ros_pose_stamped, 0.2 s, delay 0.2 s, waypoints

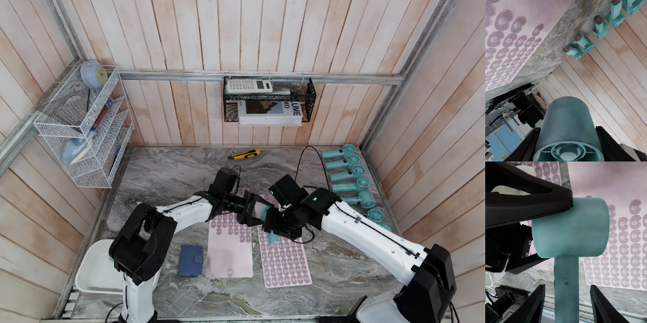R 247 -69 166, 17 31 -93, -12 -93 -34, 52. L 313 -62 148, -13 -94 -33, 72 -32 62, 54. Camera -93 48 896, 64 -3 -76, -2 -100 3
right_pose: {position: {x: 0.2473, y: -0.0691, z: 0.1663}, orientation: {x: -0.980, y: 0.076, z: -0.077, w: 0.165}}
right_gripper: {position: 0.0515}
left_pose: {position: {x: 0.3127, y: -0.0621, z: 0.1478}, orientation: {x: 0.764, y: 0.286, z: -0.274, w: 0.510}}
left_gripper: {position: 0.0536}

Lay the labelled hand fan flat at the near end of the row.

right_pose: {position: {x: 0.2462, y: -0.0680, z: 0.1632}, orientation: {x: -0.981, y: 0.074, z: -0.073, w: 0.164}}
right_gripper: {position: 0.0475}
left_pose: {position: {x: 0.3138, y: -0.0623, z: 0.1462}, orientation: {x: 0.764, y: 0.285, z: -0.274, w: 0.510}}
left_gripper: {position: 0.0121}
